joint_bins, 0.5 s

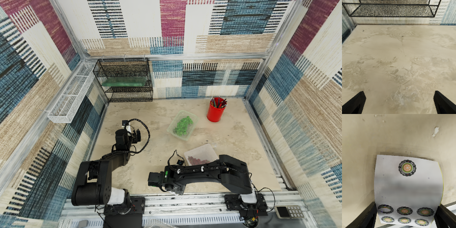R joints 81 118 83 -58 12 105, 91 53 30, 18 -8 -98, -41 -91 0, 75. L joints 0 82 26 30 -2 -1, 386 312 104, 89 4 -45, 4 -100 0, 90. Camera -111 61 879, 63 0 -78, -3 -100 -2

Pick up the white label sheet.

116 166 183 112 129 124 197 128 128 128 128 128 128 255
